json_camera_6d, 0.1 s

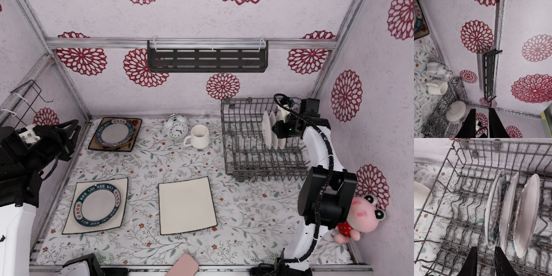R 282 -37 927, -28 -3 96, 95 -13 28, 22. L -377 -34 654, 25 -62 75, 4 -77 -64, 17. Camera 896, 0 -63 -78
{"right": {"position": [0.282, -0.037, 0.927], "rotation": [-0.115, -0.991, -0.063, 0.953, -0.128, 0.275], "gripper": 0.022}, "left": {"position": [-0.377, -0.034, 0.654], "rotation": [-0.967, -0.189, 0.173, 0.035, -0.765, -0.643], "gripper": 0.017}}

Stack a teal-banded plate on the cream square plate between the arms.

{"right": {"position": [0.278, -0.038, 0.942], "rotation": [-0.116, -0.991, -0.061, 0.953, -0.128, 0.276], "gripper": 0.023}, "left": {"position": [-0.377, -0.034, 0.655], "rotation": [-0.967, -0.190, 0.171, 0.037, -0.766, -0.642], "gripper": 0.018}}
